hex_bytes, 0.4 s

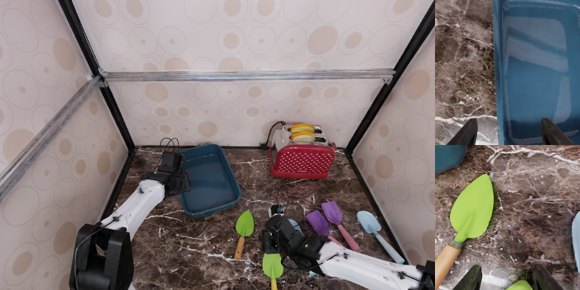R 167 785 303, -20 82 53, 98 17 10, 49. L -168 715 474, 1 86 51, 96 -16 25, 60. Camera 847, -2 72 70, 100 2 0

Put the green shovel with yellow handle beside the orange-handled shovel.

3A66EB55667A6798787427D17F47E98167CE7DC52F
